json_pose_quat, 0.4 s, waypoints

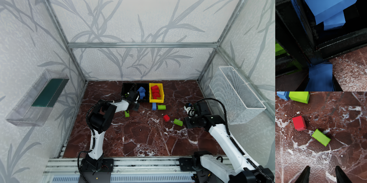R 229 -276 138, 41 9 -91, 21 -98 0, 41. L 433 75 18, 48 -21 -85, -39 -92 0, 31. Camera -122 55 884, 64 0 -77, -1 -100 0
{"right": {"position": [0.229, -0.276, 0.138], "rotation": [0.022, -0.971, -0.105, -0.215], "gripper": 0.041}, "left": {"position": [0.433, 0.075, 0.018], "rotation": [0.056, 0.943, -0.192, 0.266], "gripper": 0.031}}

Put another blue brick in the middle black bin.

{"right": {"gripper": 0.040}, "left": {"position": [0.411, 0.081, 0.033], "rotation": [0.047, 0.948, -0.203, 0.239], "gripper": 0.000}}
